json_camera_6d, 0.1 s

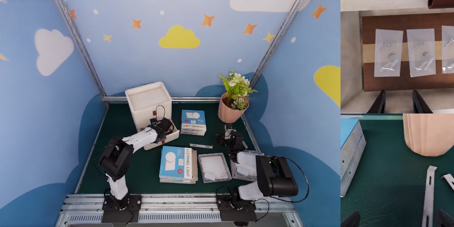R 366 153 953, 3 -29 96, 100 0 -3, 93. L -96 159 934, -19 21 96, 94 -25 24, 35. Camera 897, 1 -65 -76
{"right": {"position": [0.366, 0.153, 0.953], "rotation": [-0.007, -0.956, -0.293, 0.999, 0.003, -0.033], "gripper": 0.093}, "left": {"position": [-0.096, 0.159, 0.934], "rotation": [-0.291, -0.945, 0.150, 0.938, -0.252, 0.237], "gripper": 0.035}}

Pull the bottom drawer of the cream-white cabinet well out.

{"right": {"position": [0.366, 0.153, 0.953], "rotation": [-0.007, -0.956, -0.293, 0.999, 0.003, -0.033], "gripper": 0.093}, "left": {"position": [-0.098, 0.161, 0.936], "rotation": [-0.287, -0.946, 0.154, 0.938, -0.245, 0.245], "gripper": 0.036}}
